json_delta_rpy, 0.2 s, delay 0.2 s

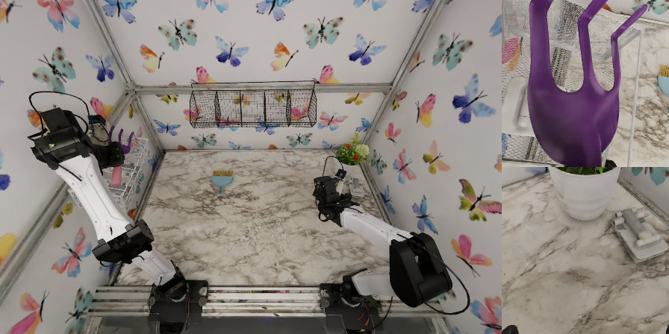R 350 -290 147, 73 -43 -53, -51 -86 1, 90. L 293 465 404, 63 12 -77, 22 -98 3, 17. Camera -148 28 881, 65 3 -76, 3 -100 -2

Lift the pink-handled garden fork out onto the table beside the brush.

{"left": {"position": {"x": 3.9, "y": -11.3, "z": 2.2}, "rotation": {"roll": -0.7, "pitch": -0.2, "yaw": 2.1}, "grip": 0.00}}
